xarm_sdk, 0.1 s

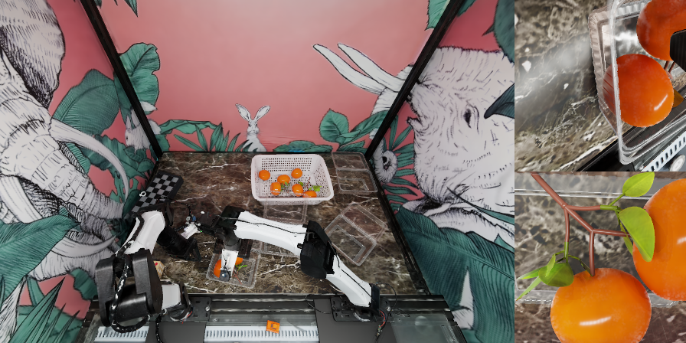R 167 131 78, 0 -1 -100, 18 98 -1, 80. L 140 261 96, -19 -50 -85, -27 -80 53, 15. Camera -122 61 882, 64 -1 -77, 0 -100 1
right.set_servo_cartesian([166.9, 130.9, 78.4, -179.4, 0.1, 169.5])
right.set_gripper_position(721)
left.set_servo_cartesian([140.4, 261.1, 96.4, 147.7, 0.9, -18.9])
left.set_gripper_position(137)

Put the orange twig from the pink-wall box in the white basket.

right.set_servo_cartesian([172.1, 139.2, 55.8, -181.4, 0.6, 169.5])
right.set_gripper_position(723)
left.set_servo_cartesian([140.4, 261.1, 96.6, 147.8, 0.8, -18.9])
left.set_gripper_position(140)
